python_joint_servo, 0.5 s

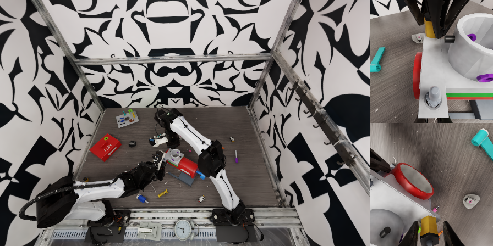R joints 43 129 133 -91 1 -60, 327 -7 152, 4 3 -100, 97 22 5, 30. L joints -57 75 27 18 -22 -13, 244 40 101, 73 -45 -51, -52 -86 1, 10. Camera -133 -87 921, 62 1 -78, 0 -100 -2
right.servo_j([0.744, 2.258, 2.326, -1.582, 0.017, -1.055])
right.gripper.move(0.030)
left.servo_j([-0.994, 1.317, 0.469, 0.309, -0.377, -0.231])
left.gripper.move(0.010)

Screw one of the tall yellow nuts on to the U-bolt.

right.servo_j([0.744, 2.267, 2.351, -1.601, 0.017, -1.055])
right.gripper.move(0.017)
left.gripper.move(0.000)
